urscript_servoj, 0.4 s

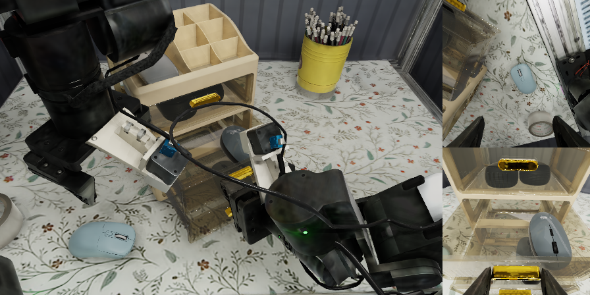R joints 83 73 25 19 52 23, 164 -18 135, 84 44 -32, 47 -88 2, 50. L joints -54 73 78 -92 -3 65, 122 156 206, 6 0 -100, -88 48 -5, 71. Camera -133 30 497, 71 -3 -70, -4 -100 1
servoj([1.4504, 1.2813, 0.4296, 0.3387, 0.9139, 0.3943]) # right
rq_move(110) # right
servoj([-0.9352, 1.2768, 1.3532, -1.6112, -0.0515, 1.1373]) # left
rq_move(49) # left

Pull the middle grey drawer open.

servoj([1.5401, 1.2195, 0.4074, 0.2144, 1.0175, 0.4890]) # right
rq_move(115) # right
rq_move(50) # left
